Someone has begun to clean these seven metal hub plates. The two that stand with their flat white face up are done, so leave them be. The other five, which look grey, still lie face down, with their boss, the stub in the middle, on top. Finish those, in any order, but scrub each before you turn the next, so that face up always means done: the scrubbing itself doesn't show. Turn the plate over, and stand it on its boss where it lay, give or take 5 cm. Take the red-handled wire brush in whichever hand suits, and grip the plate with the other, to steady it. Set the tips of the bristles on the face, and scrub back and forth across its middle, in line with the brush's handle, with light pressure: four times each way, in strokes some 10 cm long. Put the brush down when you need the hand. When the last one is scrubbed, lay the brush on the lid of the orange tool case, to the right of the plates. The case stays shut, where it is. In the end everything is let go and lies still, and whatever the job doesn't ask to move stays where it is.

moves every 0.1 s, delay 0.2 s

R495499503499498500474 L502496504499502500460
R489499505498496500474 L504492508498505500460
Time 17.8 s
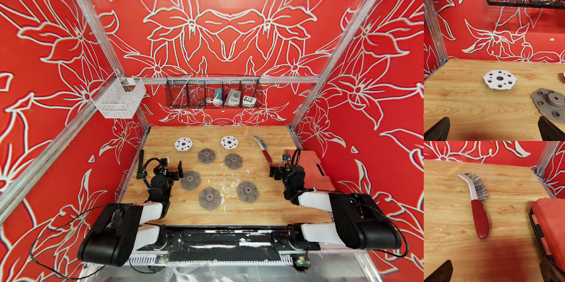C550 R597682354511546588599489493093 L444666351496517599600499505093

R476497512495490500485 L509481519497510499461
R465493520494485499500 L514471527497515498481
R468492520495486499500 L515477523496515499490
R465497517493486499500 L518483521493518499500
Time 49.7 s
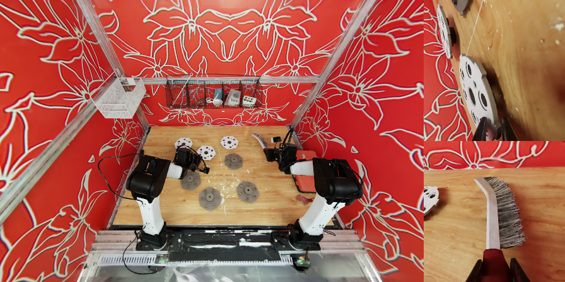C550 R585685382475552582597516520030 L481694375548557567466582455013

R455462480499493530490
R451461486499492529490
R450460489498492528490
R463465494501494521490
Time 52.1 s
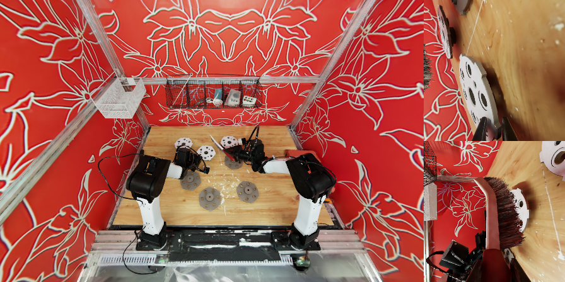C550 R516670372414529542529596495030 L481694375548557567466582455013

R457482510489490512490
R461488508489490511490
R467490506490491509490
R472492505492492508490
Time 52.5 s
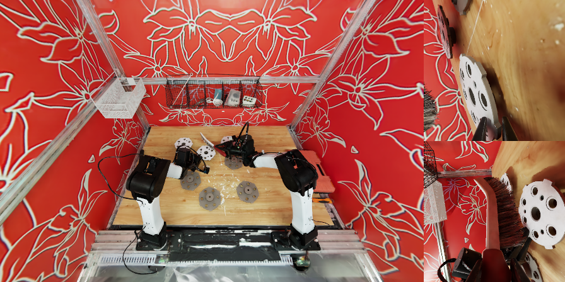C550 R503668376408523533519597486030 L481694375548557567466582455013

R481495502496494506490
R487496500499495505490
R492496499502496504490
R493492501504496504490
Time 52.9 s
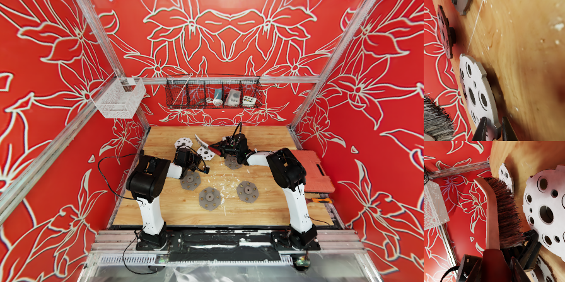C550 R496672378406522526515596475030 L481694375548557567466582455013

R492487502506496505490
R492483502507496505490
R493483502508497505490
R493484502508497505490
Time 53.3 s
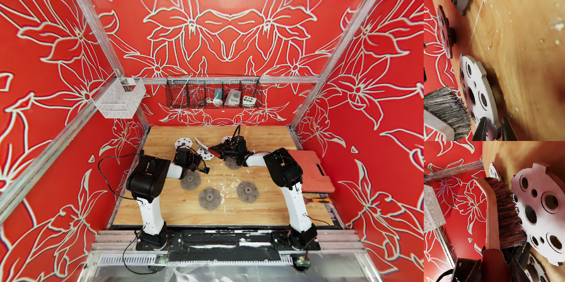C550 R496677377406523525515594471030 L481694375548557567466582454013

R493485501508497504490
R493485501507497504490
R494483501507497504490
R494483501507497504490
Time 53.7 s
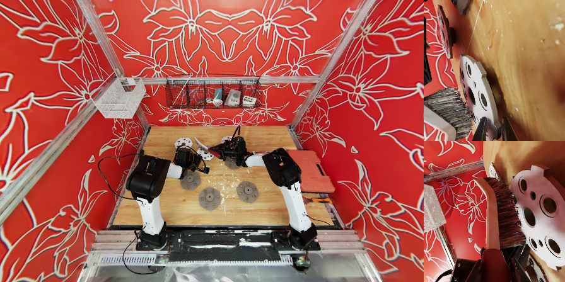C550 R495677378406522525514595472030 L481694375548557567466582454013

R494483501507497503490
R494483500507497503490
R495484501506497503490
R496486501506497503490
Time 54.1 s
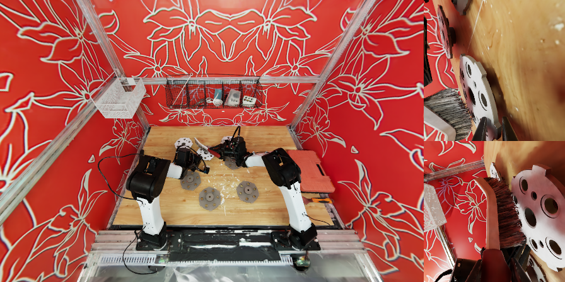C550 R495677378405521525514595472030 L481694375548557567466582454013

R498491500504498502490
R500496500
hold
R501502500
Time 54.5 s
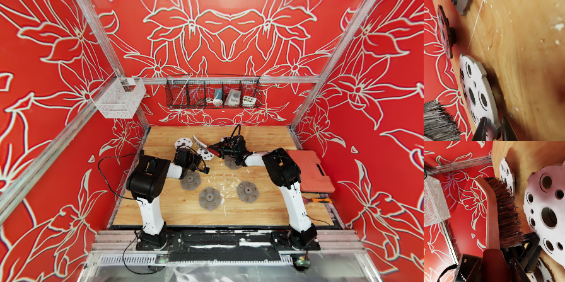C550 R494673378404516523511597478030 L481694375548557567466582454013

hold
R501502500
R501502500
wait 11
R501505500
R501508501
R501515501
R501519502
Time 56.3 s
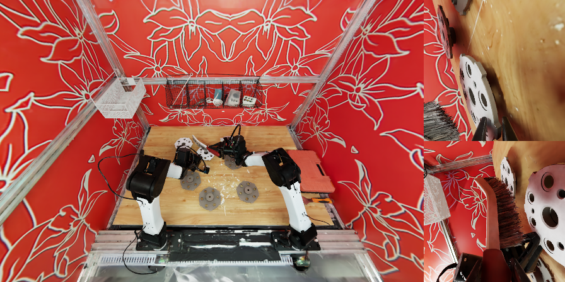C550 R494673378404516523511597478030 L481694375548557567466582454013

R501516501
R501513502
R501507502
R502508502
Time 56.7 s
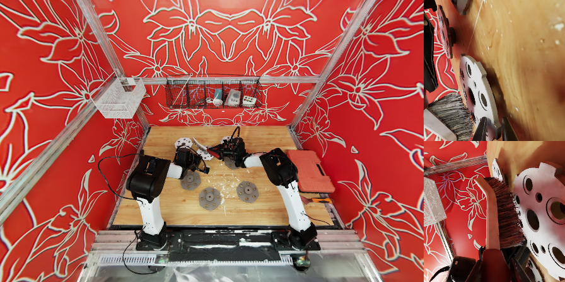C550 R494679378404518523512596477030 L481694375548557567466582454013

R501510502
R501510502
R501513501
R502515501
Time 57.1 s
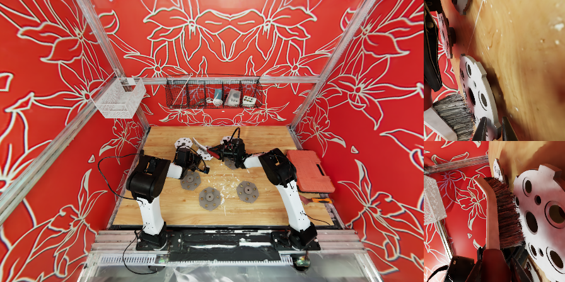C550 R494679378404516523511597479030 L481694375548557567466582454013

R502515501
R502514501497501498490
R502514501496501498490
R502514501496501498490
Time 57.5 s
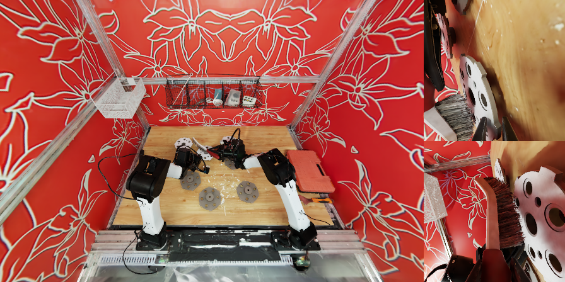C550 R493680378404514523510598481030 L481694375548557567466582454013

R502514501496501498490
R502514501496501498490
R502513501496501497490
R501513500495501497490
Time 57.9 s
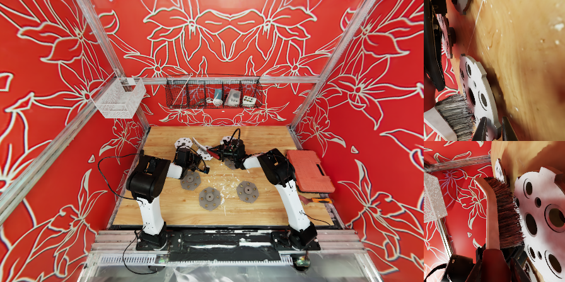C550 R493680378404514523510598482030 L481694375548557567466582454013

R501512499495500497490
R501512499495500498490
R501511499495500498490
R501511499495500498490
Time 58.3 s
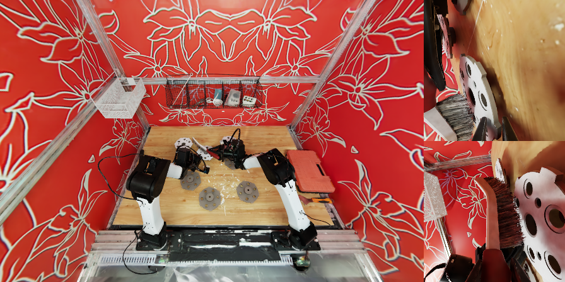C550 R493680378404514523510598483030 L481694375548557567466582454013

R501511498495501498490
R509507491495501498490
R517504483495501498490
R527504474495501498490
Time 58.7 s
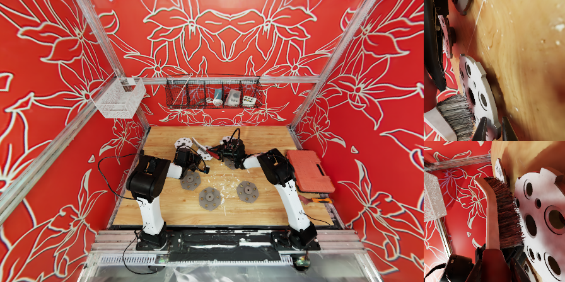C550 R493680378404514523510598483030 L481694375548557567467582454013

R533501469495500498490
R536501468495500499490
R536502467495499500490
R535501466496498500490
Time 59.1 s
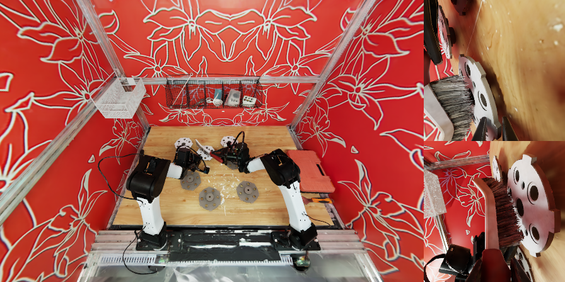C550 R500681372404515525511598483030 L481694375548557567466582454013

R533500464496498500490
R519501477495498500490
R504500492495498500490
R491500503496498500490
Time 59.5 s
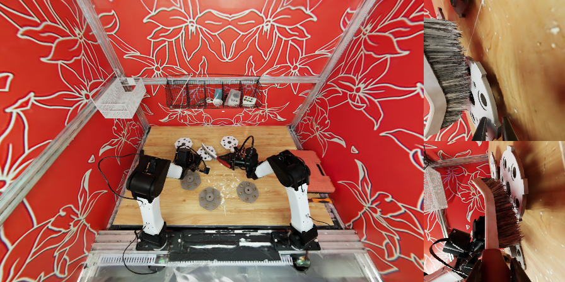C550 R510681363404515526511598483030 L481694375548557567466582455013

R487500508496498500490
R484501511496499500490
R482502512496500499490
R481502511497501499490
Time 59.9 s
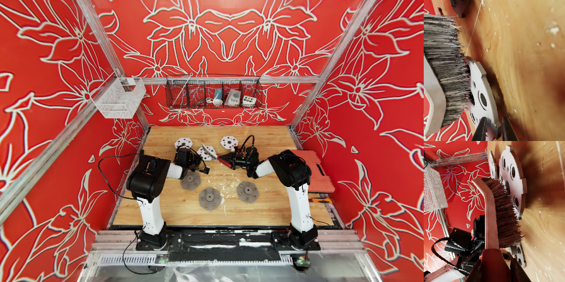C550 R510681365404515523511598482030 L481694375548557567466582455013

R481502511497501499490
R481502512497501499490
R482502513
R482502513497502500490
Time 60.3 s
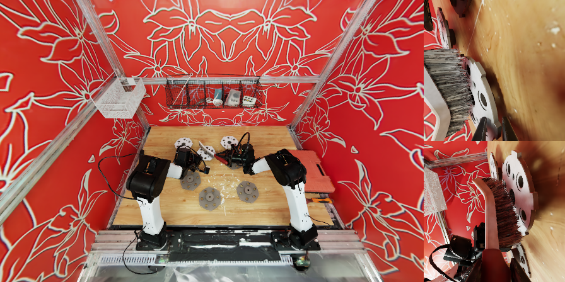C550 R505681369404516522511598481030 L481694375548557567466582454013

R482502513497502500490
R481502514497502499490
R481502514498502499490
R481502513498502499490
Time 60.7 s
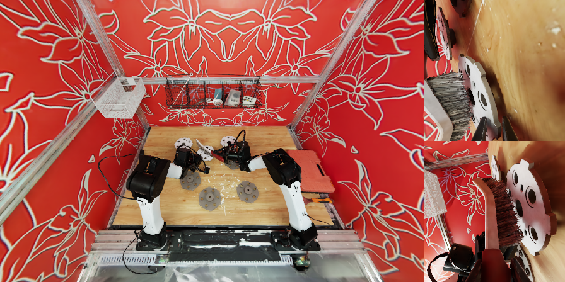C550 R500680374404515522511598481030 L481694375548557567466582454013

R482503513498502499490
R497503499498502499490
R512503484498502499490
R524503472497502499490
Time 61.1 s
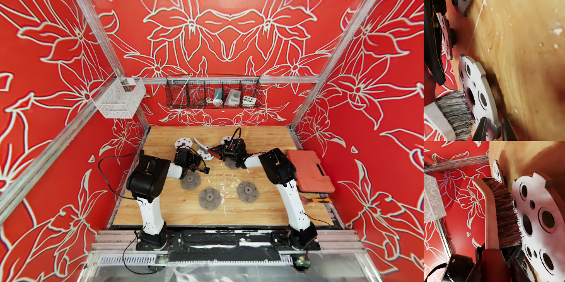C550 R495680379404516522511597481030 L481694375548557567467582454013

R531501467496501499490
R532501466496500500490
R534501467496499500490
R535501466496498500490
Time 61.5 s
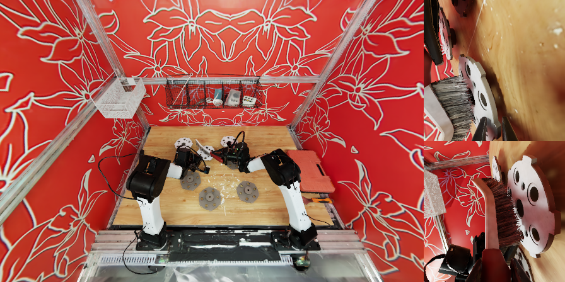C550 R500681372404515525511598483030 L481694375548557567467582454013

R534500465496498500490
R519500477495498500490
R503500492495498500490
R491500503495498500490
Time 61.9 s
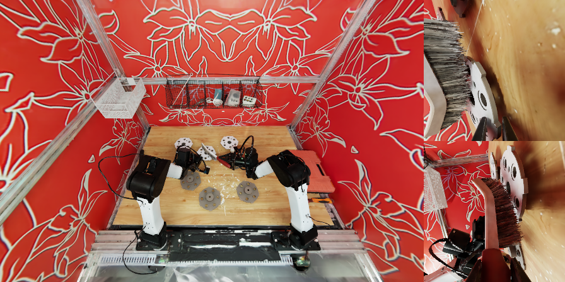C550 R510681364404515526511598484030 L481694375548557567466582454013

R487499508495498500490
R484501511496499500490
R482502511496500500490
R481502511497501500490
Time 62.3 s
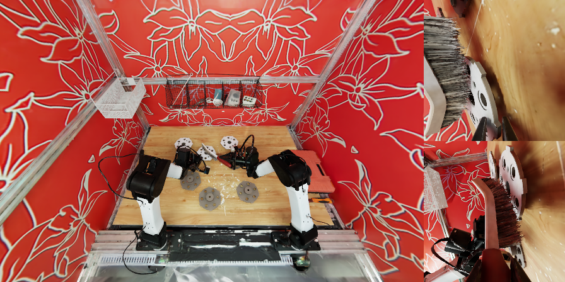C550 R510680365404515523511598482030 L481694375548557567466582455013

R481502511497501499490
R481502512497501499490
R482501513
R482501513497502499490
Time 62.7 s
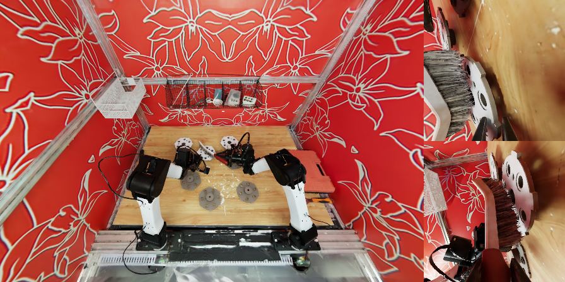C550 R504681370404515522511598481030 L481694375548557567466582455013

R481502513498502499490
R482502512498502499490
R483502511
R486502509498502500490
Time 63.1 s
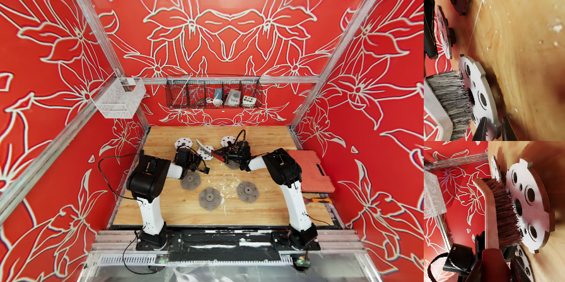C550 R500680374404516522511597481030 L481694375548557567466582454013

R490503505498502500490
R491502504
R491502504498502499490
R490502505
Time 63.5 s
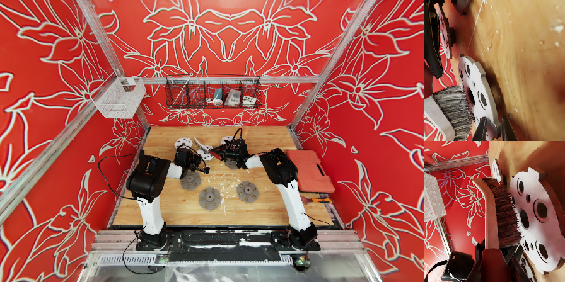C550 R496680377404515522511598481030 L481694375548557567467582454013

R489502505
R490503505
R492503503
R495503501
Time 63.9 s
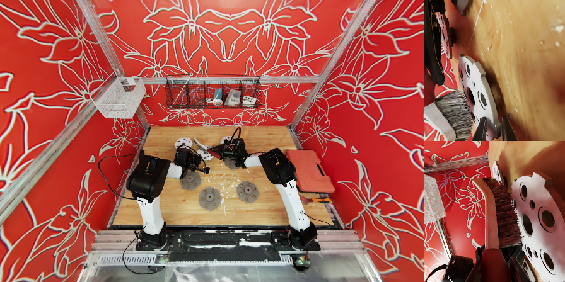C550 R495680379404516522512597480030 L481694375548557567467582454013

R496503499
R496503499
R496502499
R496503499
R497503499
R497503499
R507502489
R517502480
R527502471
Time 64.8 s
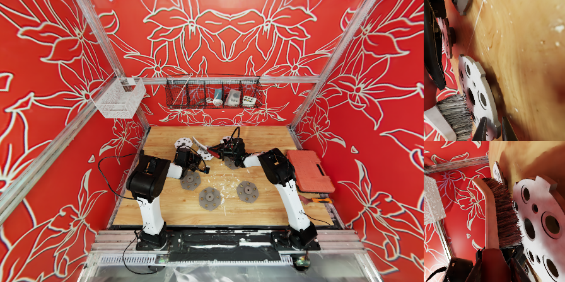C550 R494680380404516523511597481030 L481694375548557567467582454013

R533500467496500500490
R534500465496498500490
R537500466496498500490
R537500466496497500490
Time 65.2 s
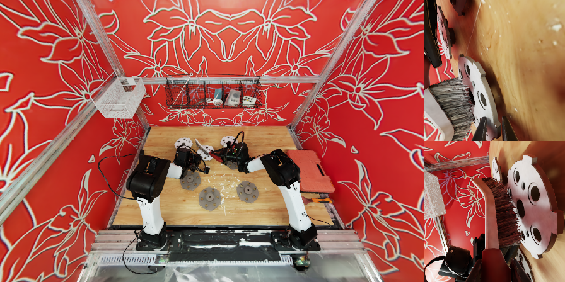C550 R499681372405515526511598483030 L481694375548557567466582455013

R536499465496497500490
R520499478496496501490
R504499493496496501490
R492498505496497501490
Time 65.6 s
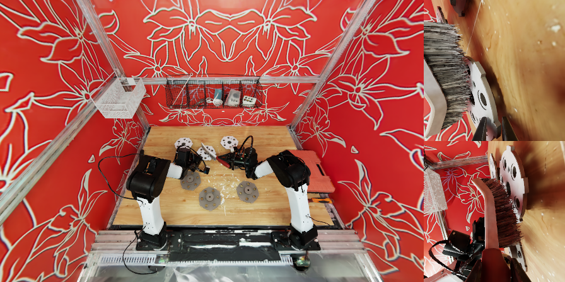C550 R509681364405516527511598483030 L481694375548557567465582455013

R487499510497497500490
R484500513497498500490
R482501514
R481501514
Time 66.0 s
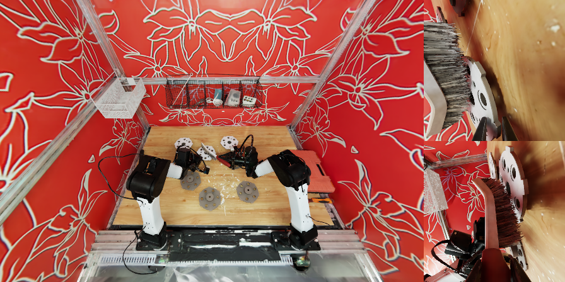C550 R508680366404516524511597481030 L481694375548557567465582455013

R481501514
R482500513
R482500514
R482501515
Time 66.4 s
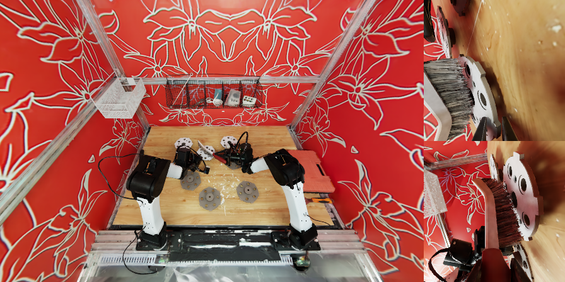C550 R502680371404516523511597480030 L481694375548557567466582454013

R482501516
R482501516
R482501515
R498502500
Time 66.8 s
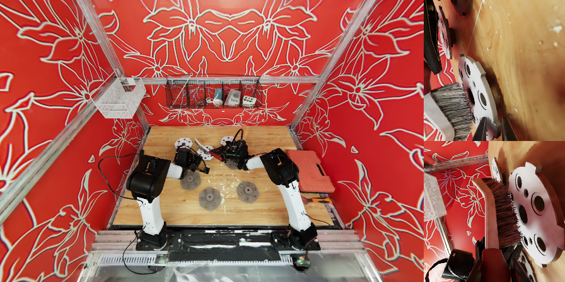C550 R497680376404516523511597480030 L481694375548557567467582454013

R514502485
R527502473
R534500468
R535500466497499499490
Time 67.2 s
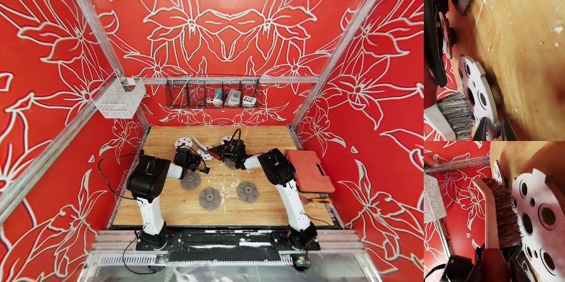C550 R495681377404515524511598482030 L481694375548557567467582454013

R537500467497498500490
R537500466496498500490
R536499465497497500490
R520499478496496500490
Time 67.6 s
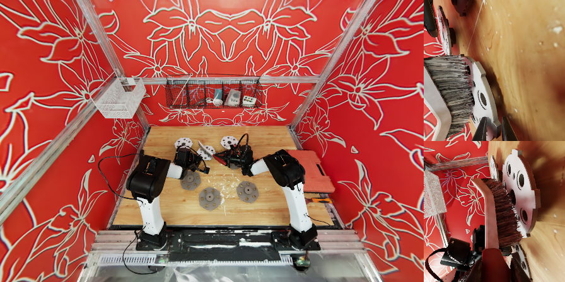C550 R505681368405515527511598482030 L481694375548557567467582454013

R504499493496496500490
R491499504496496500490
R487499510497497500490
R484501513497498500490
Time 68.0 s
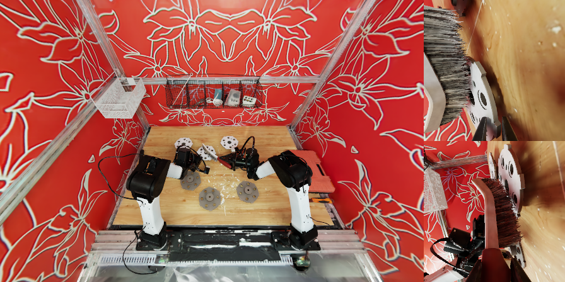C550 R510680364405516526511598481030 L481694375548557567466582454013

R482501513
R481501513
R481501513
R482500513
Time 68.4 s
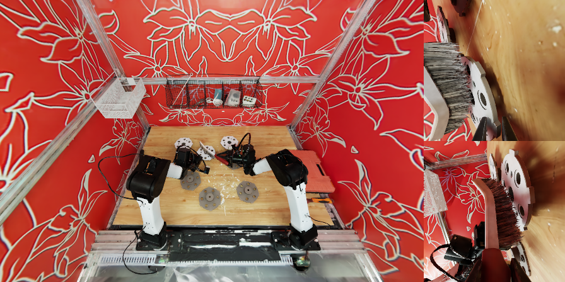C550 R505680369404516524511597480030 L481694375548557567466582454013

R482501514
R481501515
R481501515
R482502515
